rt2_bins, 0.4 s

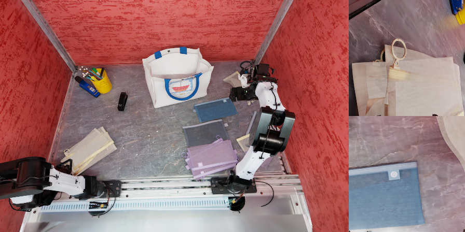R 414 -381 125, 39 12 -91, 11 -99 -9, 91. L 114 460 37, 86 -6 -50, 40 -54 74, 43. Camera -115 -40 934, 47 -1 -88, -3 -100 -1

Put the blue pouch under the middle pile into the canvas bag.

0 128 127 128 127 128 127 8 117 138 151 139 144 131 116
